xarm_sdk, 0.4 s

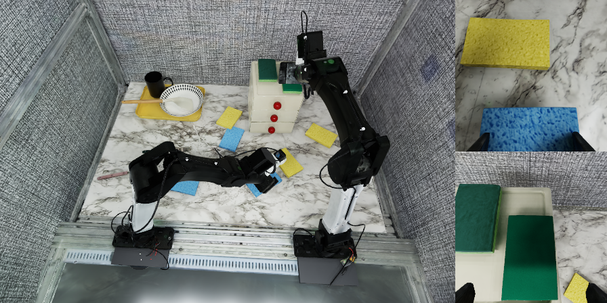R 504 -195 309, 74 1 -68, 2 -100 1, 91. L 231 -125 66, 37 -55 -75, -82 -57 2, 62. Camera -200 6 900, 54 3 -84, 5 -100 0
right.set_servo_cartesian([503.7, -195.2, 309.1, 179.3, -47.5, 1.6])
right.set_gripper_position(836)
left.set_servo_cartesian([230.7, -125.2, 65.7, 178.6, -41.8, -54.2])
left.set_gripper_position(567)

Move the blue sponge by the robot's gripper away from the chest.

right.set_gripper_position(847)
left.set_servo_cartesian([202.8, -107.4, 69.8, 178.9, -41.6, -28.6])
left.set_gripper_position(193)
